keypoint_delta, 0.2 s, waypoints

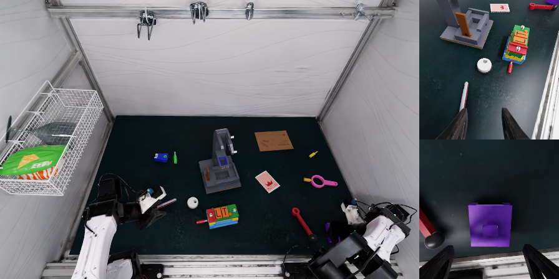R 484 821 238, 1 98 21, 99 2 -13, 87. L -168 754 309, 67 64 38, 49 1 -87, 46. Camera 877, 1 77 64, 100 -1 0

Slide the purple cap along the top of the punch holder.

R502496501500500509509497508 L500500500502500496498500504
